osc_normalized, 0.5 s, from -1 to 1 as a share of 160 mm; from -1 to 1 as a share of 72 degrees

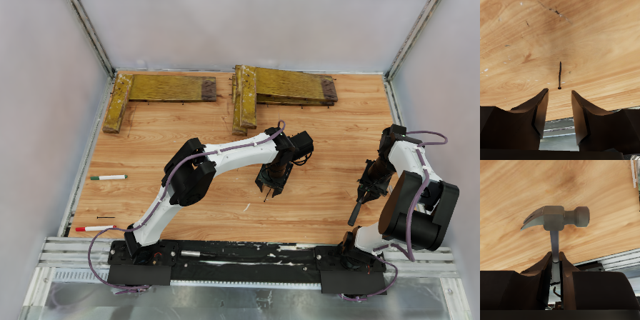R 177 -358 54, -2 0 -100, -49 -87 1, 10. L 202 -70 41, 7 -2 -100, -40 -92 -1, 32. Camera -179 6 934, 48 2 -88, 3 -100 -1

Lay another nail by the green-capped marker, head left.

[0.000, 0.000, 0.000, 0.000, 0.000, 0.000, 1.00, -0.014, -0.001, -0.046, -0.005, -0.002, -0.010, 0.25]
